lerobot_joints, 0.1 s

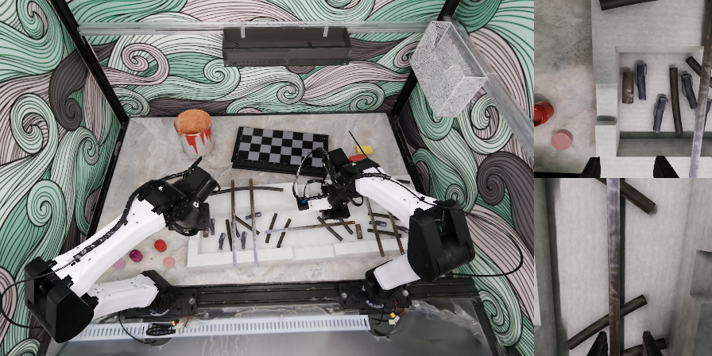R joints 21 84 55 -56 -12 -74, 228 -179 89, 2 22 -97, 99 10 4, 23. L joints -38 65 55 -69 -11 -40, 183 198 156, 28 1 -96, 5 -100 0, 36. Camera -180 21 918, 55 -3 -83, -4 -100 1
{"right_j1.pos": 21.1, "right_j2.pos": 83.8, "right_j3.pos": 54.9, "right_j4.pos": -55.8, "right_j5.pos": -11.9, "right_j6.pos": -74.3, "right_grip.pos": 24, "left_j1.pos": -38.0, "left_j2.pos": 64.7, "left_j3.pos": 55.5, "left_j4.pos": -68.8, "left_j5.pos": -10.8, "left_j6.pos": -40.3, "left_grip.pos": 39}

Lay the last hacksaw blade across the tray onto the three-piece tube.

{"right_j1.pos": 25.9, "right_j2.pos": 84.4, "right_j3.pos": 53.0, "right_j4.pos": -49.2, "right_j5.pos": -13.7, "right_j6.pos": -67.8, "right_grip.pos": 24, "left_j1.pos": -38.0, "left_j2.pos": 64.7, "left_j3.pos": 55.5, "left_j4.pos": -68.8, "left_j5.pos": -10.8, "left_j6.pos": -40.3, "left_grip.pos": 39}
